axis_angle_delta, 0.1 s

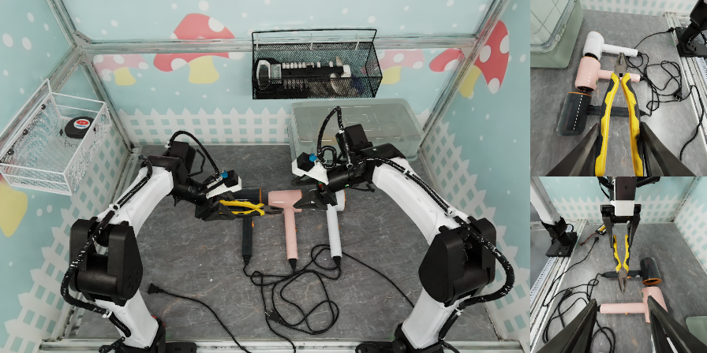R 333 -49 249, -2 84 -55, 100 1 -1, 60. L 335 128 182, 2 -74 -67, -100 -6 3, 50. Camera -121 32 893, 62 0 -78, 0 -100 0

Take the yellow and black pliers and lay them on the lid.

right position: 0.0 0.0 0.0
left position: -0.4 -1.4 2.7; rotation: -0.86 -0.27 -0.43 5.6; gripper: 0.8
